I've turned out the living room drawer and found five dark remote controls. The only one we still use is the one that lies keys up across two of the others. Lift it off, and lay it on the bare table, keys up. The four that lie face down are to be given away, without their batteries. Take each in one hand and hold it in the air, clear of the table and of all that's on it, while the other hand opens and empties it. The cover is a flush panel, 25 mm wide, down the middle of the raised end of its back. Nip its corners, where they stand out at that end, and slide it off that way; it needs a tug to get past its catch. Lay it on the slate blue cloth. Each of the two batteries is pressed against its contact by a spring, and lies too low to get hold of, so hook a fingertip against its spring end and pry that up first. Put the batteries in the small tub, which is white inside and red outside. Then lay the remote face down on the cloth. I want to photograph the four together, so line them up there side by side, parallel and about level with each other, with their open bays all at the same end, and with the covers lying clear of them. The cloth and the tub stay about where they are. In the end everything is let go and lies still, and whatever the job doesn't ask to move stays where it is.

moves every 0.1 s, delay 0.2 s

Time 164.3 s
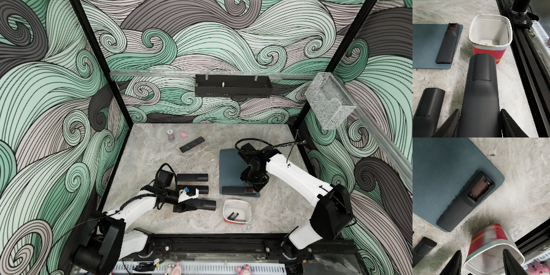C550 R555693334499600499573500432048 L494706325583555501503497400045

R481498532506499493500 L529469536507472489490
R478500540507500491500 L527466535508474488490
R483501535506500491500 L523463534509478488490
R485501535507501490500 L523464532510479488490
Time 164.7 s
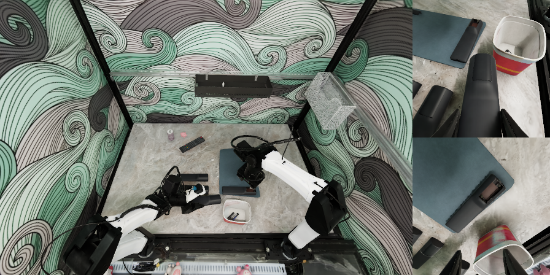C550 R550692342503600504575501433048 L500708330579558521528496404045

R486500536507501490500 L523467529509480488490
R485500536507501490500 L523469525509482489490
R485502536507501489500 L524470527509479488490
R487502534507501489500 L526469528510478487490
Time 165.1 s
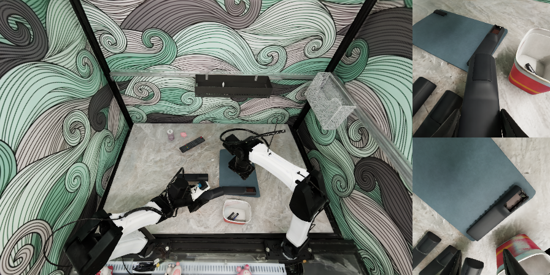C550 R543692353509599512575501434048 L503708334573558537546498411045

R491501526505501490500 L524467526510482487490
R493507509503501493500 L521467526511481485490
R494510495501502494500 L520465525512481484490
R493513489500502495500 L521467521512482484490
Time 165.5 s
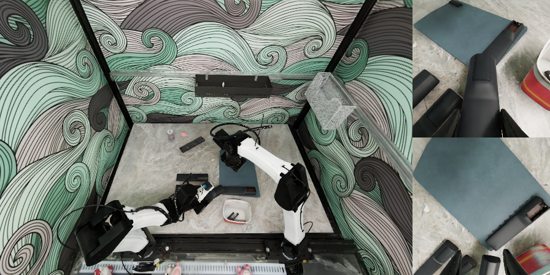C550 R538692362515597519576501435048 L505713337562560550561502421045

R495512492500502496500 L519466518510487484490
R497512495500502497500 L517462517509492483490
R498511497500502498500 L517461516509495483490
R496511497 L518462512508498484490
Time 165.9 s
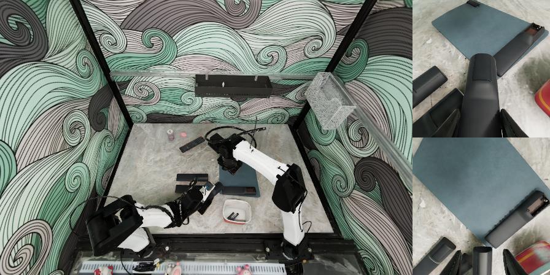C550 R535694358518597518576499435048 L506714339555558560571505430045

R495509497 L518465510507500486490
R494509497 L519467508506501486490
R495510497 L518468508506501487490
R496510497 L517470507506502489490
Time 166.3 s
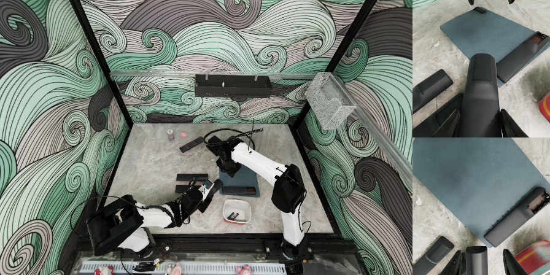C550 R533696356518597518576498435048 L506712340555555563574504432045

R497509499 L514475505505502491490
R499507501 L510483502503502494490
R500506502 L505491500502502496490
R501506502 L502497499
